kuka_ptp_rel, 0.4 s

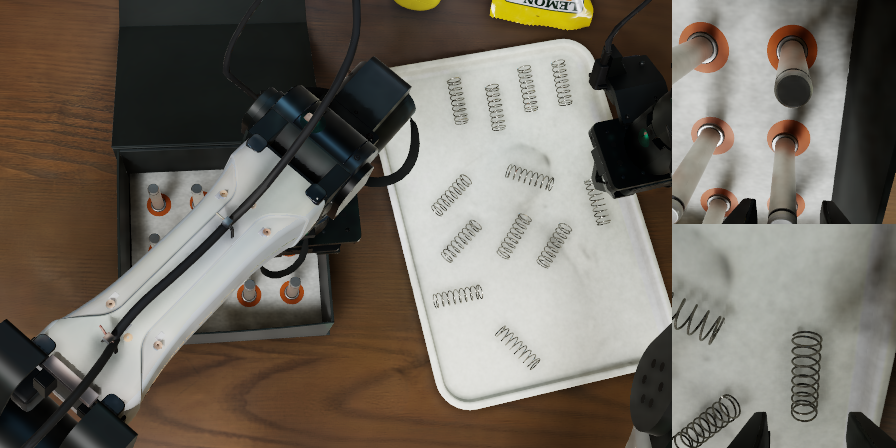R joints -15 129 108 -70 -1 -29, 416 -367 66, -2 0 -100, 23 -97 -1, 29. L joints -41 131 117 -75 0 -45, 347 -42 86, 2 0 -100, 9 -100 0, 23. Camera 158 1 872, 24 -10 -96, 0 -99 11

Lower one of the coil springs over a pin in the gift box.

R: GRIP(29.5)
L: PTP_REL {A1 -0.97, A2 -8.26, A3 0.69, A4 -5.25, A5 -3.82, A6 -0.74}
L: GRIP(43.6)
